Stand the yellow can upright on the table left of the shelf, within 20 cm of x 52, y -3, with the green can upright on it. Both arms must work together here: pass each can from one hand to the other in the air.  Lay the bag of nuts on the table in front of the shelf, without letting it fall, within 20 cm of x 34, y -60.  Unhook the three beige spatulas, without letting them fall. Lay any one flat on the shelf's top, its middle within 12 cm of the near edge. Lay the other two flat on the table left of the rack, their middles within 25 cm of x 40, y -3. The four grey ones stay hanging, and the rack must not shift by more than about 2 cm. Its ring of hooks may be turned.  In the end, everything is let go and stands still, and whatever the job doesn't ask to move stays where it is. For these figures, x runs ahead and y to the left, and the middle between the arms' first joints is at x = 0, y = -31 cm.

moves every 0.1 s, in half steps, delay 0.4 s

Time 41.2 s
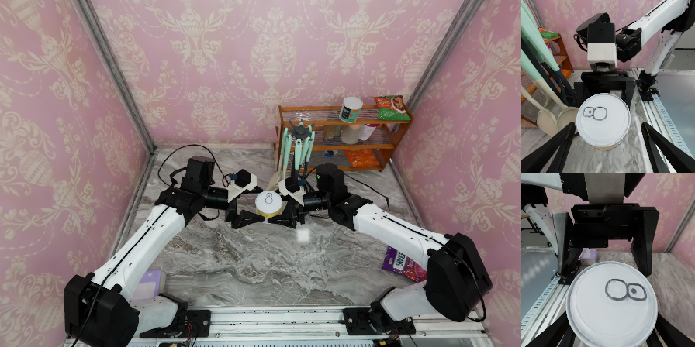C551 R503658344403522494494501600073 L500649343595532505506499400089

L519504512
L515506512
L511504509
L507504509
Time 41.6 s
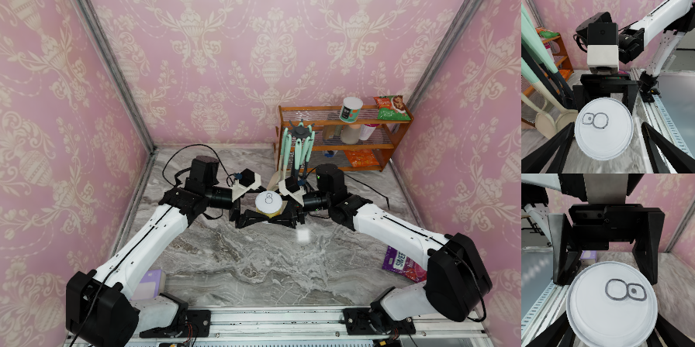C551 R503658344403522494494501600073 L503650343595532505506499400089

L505504509
L505504507
L505504507
L506504505498498500493
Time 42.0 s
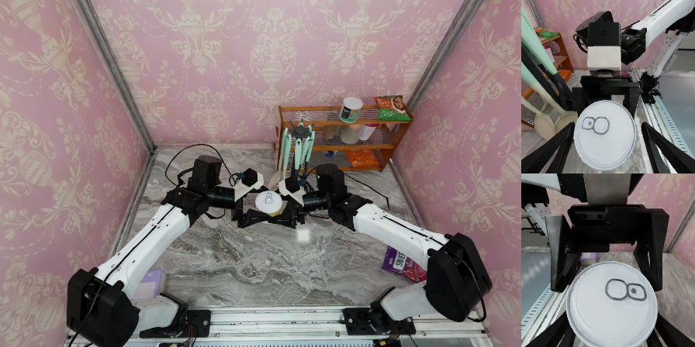C551 R503658344403522494494501600073 L504650344595532506506499400089

L504504504498498500493
L502502502500500500486
L502500502500500500486
L500500500500500500486
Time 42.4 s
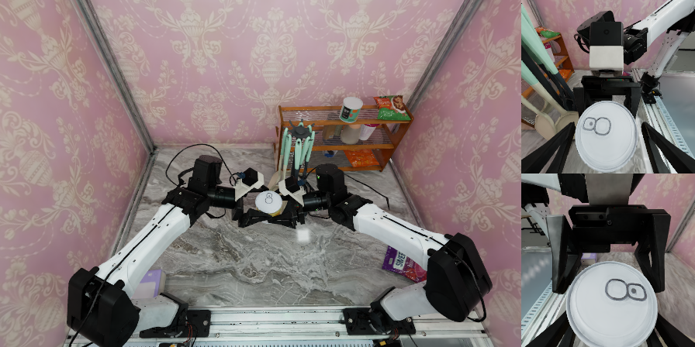C551 R503658344403522494494501600073 L504650344595532506507499400087

L500498500500500500486
L500498500500500500493
L500498500500500500493
L500498500502500500493
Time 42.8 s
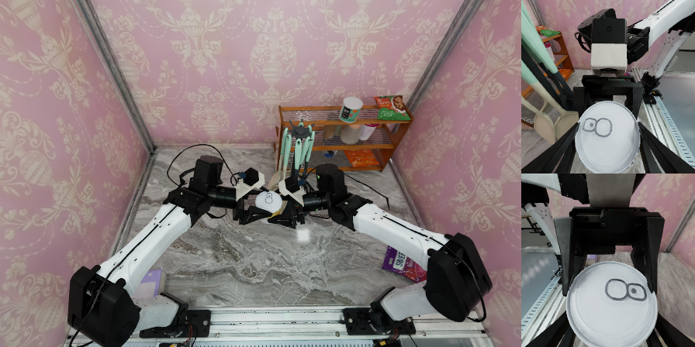C551 R503658344403522494494501600073 L505650344595532506507498400073

hold
hold
hold
R498498500500498502516
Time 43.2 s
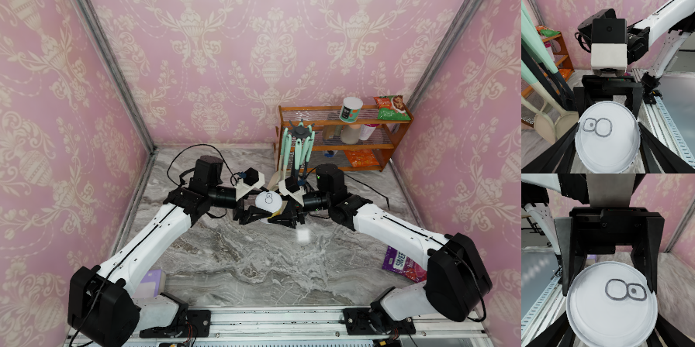C551 R503658344403522494494501600073 L505650344595532506507498400073

R498500500500498502516
R500500500498500500512
R500506500 L500490496
R500508500 L500488496
R500508500 L502488496
R530510503 L474490501502500496490
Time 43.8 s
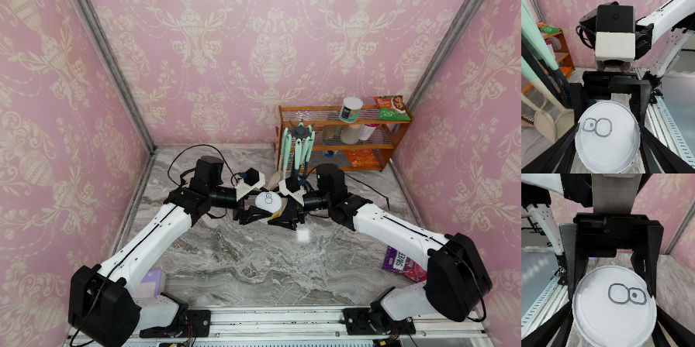C551 R502657344402521494493499600087 L504652345594534507509497400073

R562510506 L447492507502498496490
R572510503 L437494508
R580494502498506498500 L441506524502490496490
R577484494498510498500 L454516533502486496490
R581480494496514496500 L459526548502482496490
